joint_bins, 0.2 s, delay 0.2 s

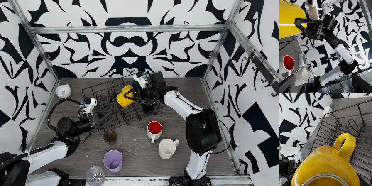R joints 22 105 82 -19 -47 14, 403 -14 222, 21 87 -45, 59 -48 -65, 81. L joints -23 71 20 64 45 -82, 254 70 268, 36 -92 15, -33 2 94, 95. Camera -121 -56 889, 63 -1 -78, -1 -100 0

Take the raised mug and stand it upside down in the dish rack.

131 151 166 100 148 105 107 128 128 127 128 128 129 255
